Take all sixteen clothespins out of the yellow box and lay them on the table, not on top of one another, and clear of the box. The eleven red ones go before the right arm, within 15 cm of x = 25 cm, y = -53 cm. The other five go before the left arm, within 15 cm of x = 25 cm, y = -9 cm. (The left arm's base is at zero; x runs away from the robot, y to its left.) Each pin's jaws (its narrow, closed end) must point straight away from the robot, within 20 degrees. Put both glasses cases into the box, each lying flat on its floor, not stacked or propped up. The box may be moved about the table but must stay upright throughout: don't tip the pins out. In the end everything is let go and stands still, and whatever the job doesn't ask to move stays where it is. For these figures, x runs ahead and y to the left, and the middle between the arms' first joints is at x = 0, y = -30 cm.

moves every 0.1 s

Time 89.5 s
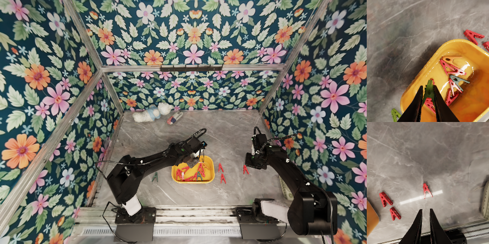C550 R593702337506598518595499470015 L511701347524590536560515422019

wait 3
L493496503499496500490
L486492505499493500490
L474493511498485500490
L463494516497479500490
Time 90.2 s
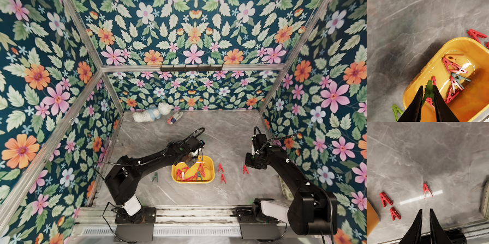C550 R593702337506598518595499470015 L507699348522591536566514426019

L469498514498482501490
L467502512497480501490
L464504512496479501490
L470503509496482501490
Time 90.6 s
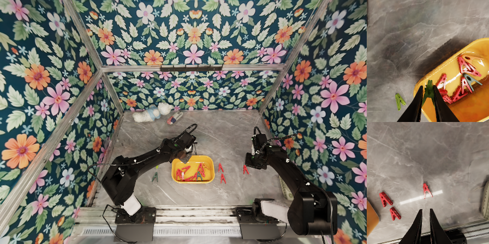C550 R593702337506598518595499470015 L497699352514592537579512440019

L465502513497480501490
L464502513497478501490
L471501510497483500490
R492501500500501500518 L466502512497480500490
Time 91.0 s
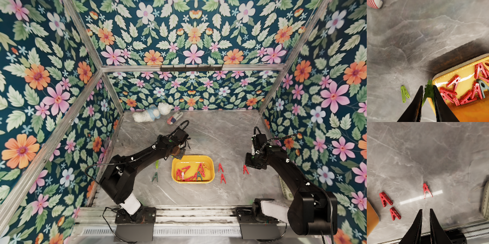C550 R593702337506598518595499470015 L488700356507593537589512455019

R485500501500502501518 L464503513497478500490
R486500501500503501510 L471502510497482500490
R479500501501505501500 L471510510497480500490
R473500501501507501500 L473518510496479500490
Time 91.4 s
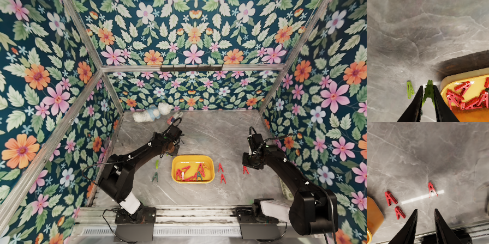C550 R589702338505598518595501470032 L479701359500594535596510473019

R466500502501508502500 L472531511495476500490
R467500503500510502500 L471543510494474501490
R477500502500511501500 L480538506495480501490
R476500502501512500500 L488539505494485502490
